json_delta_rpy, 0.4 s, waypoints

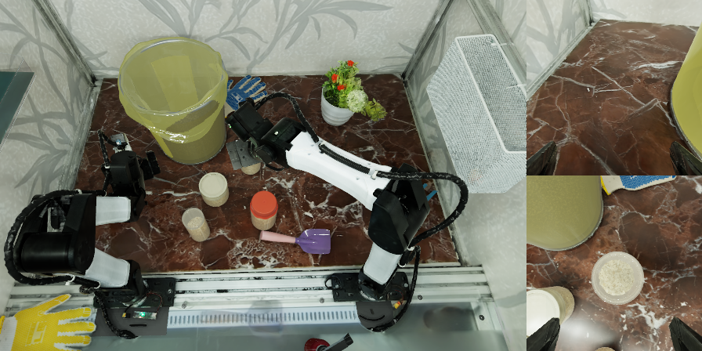R 328 -5 170, 51 17 -84, 32 -95 0, 94. L 367 354 68, 83 32 -46, 33 -94 -5, 94. Camera -127 -12 887, 46 -2 -89, -3 -100 1

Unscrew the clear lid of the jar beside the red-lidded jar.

{"right": {"position": {"x": 29.8, "y": 11.2, "z": -20.3}, "rotation": {"roll": 0.9, "pitch": -0.8, "yaw": -0.2}}, "left": {"position": {"x": -37.1, "y": -18.6, "z": 1.7}, "rotation": {"roll": -0.6, "pitch": 5.5, "yaw": -6.8}}}
